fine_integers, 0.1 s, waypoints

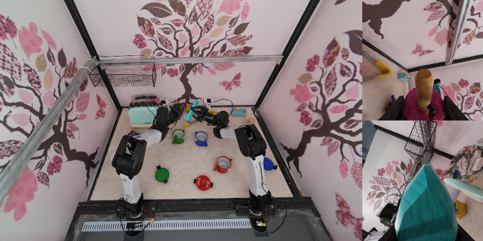R 483 -5 235, 32 92 25, 41 11 -91, 58. L 499 51 249, 76 -65 -3, -15 -22 96, 49. Camera -139 68 879, 65 0 -76, -2 -100 -1
48310,-503,23451,-13402,-168,-5852,5816,49944,5056,24868,15991,4907,8627,4885

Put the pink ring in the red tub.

48258,-445,23421,-13481,-169,-5794,1711,50646,7023,25320,15942,4972,8767,618
